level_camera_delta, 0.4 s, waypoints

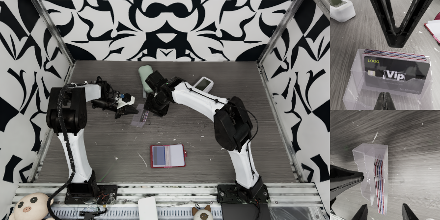R -61 745 436, -42 90 9, 88 43 -23, 41. L -136 786 457, 89 45 -5, -7 2 -100, 0. Camera 839, 1 86 51, 100 -1 0

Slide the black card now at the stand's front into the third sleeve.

R486525503500500500498 L493528495497500508500
